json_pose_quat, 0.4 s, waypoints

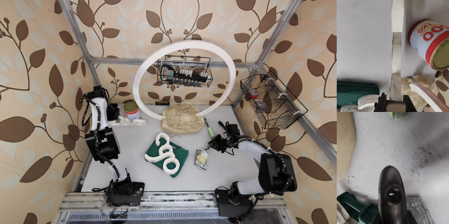R 292 -200 75, 30 49 -82, -55 -61 -57, 25. L 342 410 230, 31 -17 -93, 95 4 31, 17. Camera -176 90 909, 66 1 -75, 7 -100 4
{"right": {"position": [0.292, -0.200, 0.075], "rotation": [0.296, -0.896, 0.325, -0.060], "gripper": 0.025}, "left": {"position": [0.342, 0.410, 0.230], "rotation": [0.174, 0.690, 0.701, 0.050], "gripper": 0.017}}

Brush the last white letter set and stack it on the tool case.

{"right": {"gripper": 0.015}, "left": {"position": [0.286, 0.304, 0.277], "rotation": [0.354, 0.723, 0.585, 0.097], "gripper": 0.000}}
